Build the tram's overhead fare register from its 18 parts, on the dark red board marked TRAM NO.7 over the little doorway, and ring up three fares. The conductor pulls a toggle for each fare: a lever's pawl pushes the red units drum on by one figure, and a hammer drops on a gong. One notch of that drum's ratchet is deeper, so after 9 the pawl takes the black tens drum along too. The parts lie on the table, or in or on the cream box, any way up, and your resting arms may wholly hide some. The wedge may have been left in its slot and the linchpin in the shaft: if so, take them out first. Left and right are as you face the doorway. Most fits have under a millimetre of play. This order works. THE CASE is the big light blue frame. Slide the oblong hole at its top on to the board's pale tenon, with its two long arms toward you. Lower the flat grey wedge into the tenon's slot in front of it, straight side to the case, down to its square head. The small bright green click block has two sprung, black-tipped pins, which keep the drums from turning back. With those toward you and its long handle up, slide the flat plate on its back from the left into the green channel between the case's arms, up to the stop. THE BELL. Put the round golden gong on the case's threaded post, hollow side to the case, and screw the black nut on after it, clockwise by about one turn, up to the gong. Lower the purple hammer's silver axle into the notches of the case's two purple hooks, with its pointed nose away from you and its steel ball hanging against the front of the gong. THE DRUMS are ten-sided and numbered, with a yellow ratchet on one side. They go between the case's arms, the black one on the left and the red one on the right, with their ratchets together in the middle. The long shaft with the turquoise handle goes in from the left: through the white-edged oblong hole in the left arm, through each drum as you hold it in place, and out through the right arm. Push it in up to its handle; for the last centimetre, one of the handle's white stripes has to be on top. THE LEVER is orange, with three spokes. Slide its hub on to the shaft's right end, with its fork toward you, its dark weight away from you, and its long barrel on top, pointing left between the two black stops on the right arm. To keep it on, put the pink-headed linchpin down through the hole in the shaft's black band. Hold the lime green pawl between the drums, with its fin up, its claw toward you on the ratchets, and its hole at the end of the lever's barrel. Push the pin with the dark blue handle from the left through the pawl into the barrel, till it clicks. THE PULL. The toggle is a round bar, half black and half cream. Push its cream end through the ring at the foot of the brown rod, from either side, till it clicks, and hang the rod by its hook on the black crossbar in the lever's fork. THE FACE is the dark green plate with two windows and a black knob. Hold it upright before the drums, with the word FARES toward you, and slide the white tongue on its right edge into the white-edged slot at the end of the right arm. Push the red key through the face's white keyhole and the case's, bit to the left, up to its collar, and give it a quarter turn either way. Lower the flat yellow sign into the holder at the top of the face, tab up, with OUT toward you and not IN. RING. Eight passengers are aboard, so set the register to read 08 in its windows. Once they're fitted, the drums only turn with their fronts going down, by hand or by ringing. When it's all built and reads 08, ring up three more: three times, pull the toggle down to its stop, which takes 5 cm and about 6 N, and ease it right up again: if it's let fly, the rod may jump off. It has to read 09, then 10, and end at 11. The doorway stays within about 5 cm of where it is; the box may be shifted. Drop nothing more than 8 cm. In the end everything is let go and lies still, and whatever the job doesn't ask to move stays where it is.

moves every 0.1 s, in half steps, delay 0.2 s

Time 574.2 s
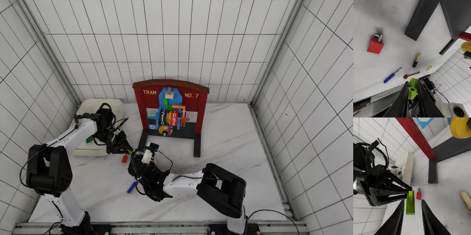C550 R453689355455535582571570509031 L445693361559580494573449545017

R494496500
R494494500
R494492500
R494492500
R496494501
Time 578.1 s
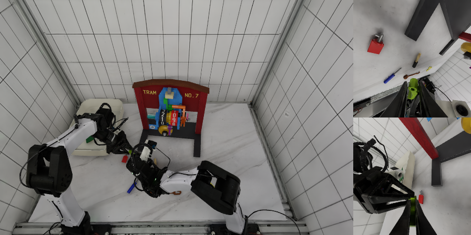C550 R450690358453534582570571510007 L445693361559580494573449545022

hold
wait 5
R504494485 L488486505
R510490472 L477474508
R527464478502502494494 L473460499505506504500
R545440488502506486494 L472456488510510509500
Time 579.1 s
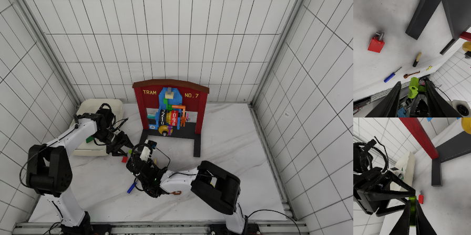C550 R450690358453534582570571510007 L444692360559580493574450546047

R549428497504508487494 L477466479507512510500
R555420505505510483494 L491476466515516514500
R557422510504512478494 L502486461520522516500
R566416516505514474494 L510500451521526520500
R555434511504512478494 L508506465517520515500
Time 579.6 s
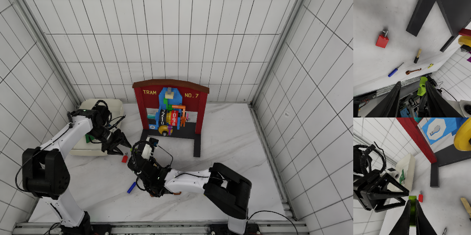C550 R454682357456536582574567511007 L442686357556583493577451541047

R560438508503512476494 L503512474520518516500
R567442506501510473494 L501516475524518517500
R576432509502512469494 L503518466528522520500
R565438506502510478494 L505510481523518515500
R565434504504510478494 L502510486525518513500
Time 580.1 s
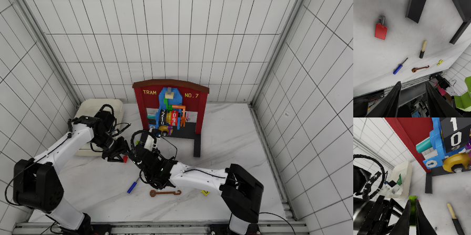C550 R461670360464539585582557508007 L445688347547588493586456526047

R570438503501510473494 L498518485527518516500
R579434506500512469494 L499522473530520519500
R584420513503514468494 L500518469534522518500
R587416514503514466494 L498518477537522517500
R587424514502512463494 L495520482535520516500
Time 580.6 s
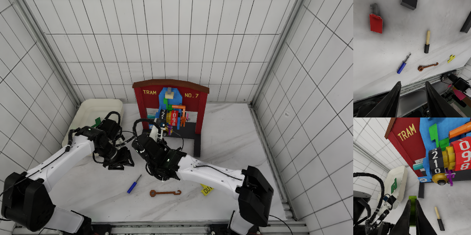C550 R470658362472542587588547506007 L446690339539592498592462510047

R582434525499512458494 L494522484537522517500
R578438534498512456494 L494524484541522518500
R566450533497512458494 L493522490537520515500
R554476546493512452494 L492522492541520516500
R547498555488512447494 L490526493546522515500
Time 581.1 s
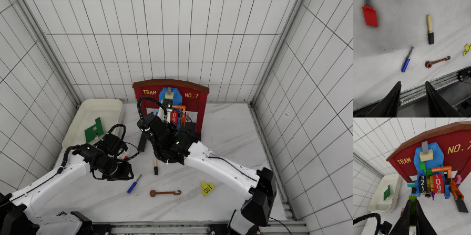C550 R480642368483542589594534502007 L446694330531595507595469492047

R540508542488510455494 L492522498538518513500
R543510541489510457494 L491520502541516509500
R544508537490508460494 L495520505545516508500
R535504531492508469494 L494518507537514508500
R531518529494506476494 L495514509538514506500
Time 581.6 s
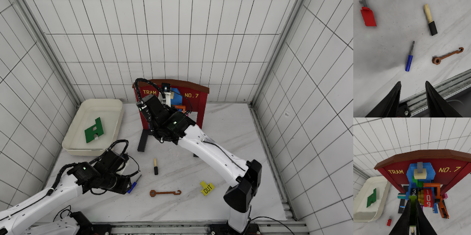C550 R486636381498546589599512496007 L445700322526594522594480472047

R524526525495504482494 L497512518538510504500
R519524520496504486494 L496514513534510503500
R513520512496504491494 L496510513532510503500
R505514504 L499508518533508501500
R504506499 L501506517529506500500
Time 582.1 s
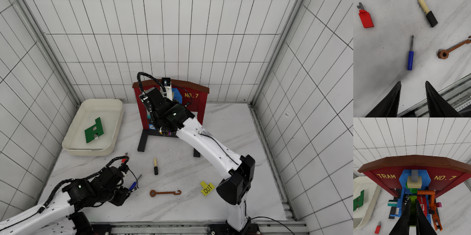C550 R490637387505548588600502494007 L443705318526591533591488461047

R505502497 L501506517527506501500
R505502497 L503502519525504501500
R505502497 L501504517525504501500
R505502497 L501502517521502500500
R505502497 L503500518521502500500
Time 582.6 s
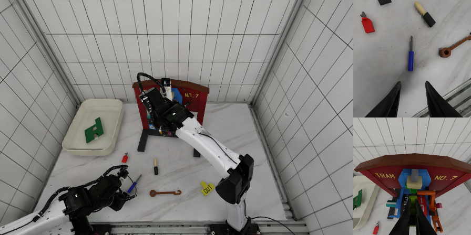C550 R490638388505549587600501493007 L442708317528586542589494454047

R505502497 L503500518523504498500
R505502497 L503502518521504498500
R505504497 L503498519519502499500
R504502499 L504490522515500498500
R502502499 L507490521513498499500
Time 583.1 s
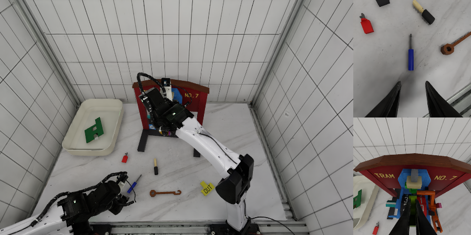C550 R490638388506549587600500493007 L441711316529584547587497451047

L505490518513498499500
L505490518511498499500
L504494514509498498500
L502498509
L501500504
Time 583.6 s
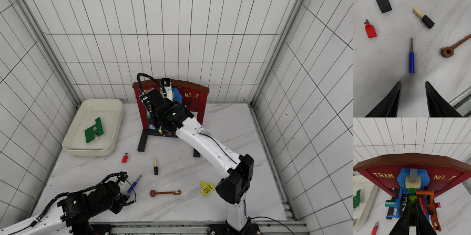C550 R491638388507549587600499493007 L442710318529581550587499451047

hold
hold
hold
hold
L502510507500500500483
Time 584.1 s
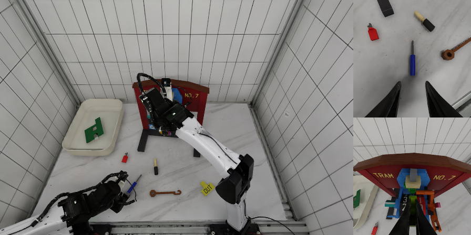C550 R491638388507549587600499493007 L442709319529580552588500452047

L503520513500500500483
L507526521501500498490
L510526524
L519518522502504492500
L522512519502504492500
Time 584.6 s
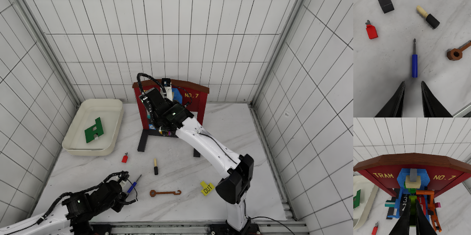C550 R491638388507549587600500493007 L442713320527581552588502452031

L522504512503504490500
L520502512502504492500
L516504511500502492500
L514508510500502494500
L512512510498502493500
